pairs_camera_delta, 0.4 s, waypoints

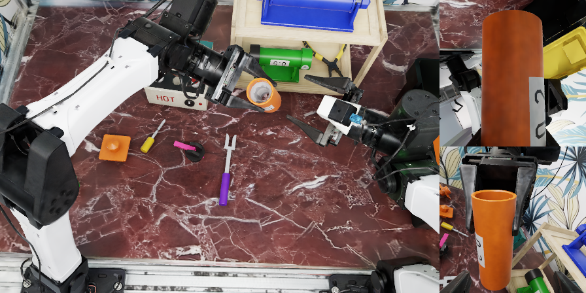R 147 -83 679, -86 -43 26, 41 -90 -14, 70. L 77 -91 673, 88 39 27, 43 -90 -11, 46. Camera 822, 1 -41 -91

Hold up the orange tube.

R: position x=-8 y=+17 z=+13 rotation rx=-2.8 ry=-1.8 rz=-1.9 grip=+1 | L: position x=+0 y=+0 z=+0 grip=-46
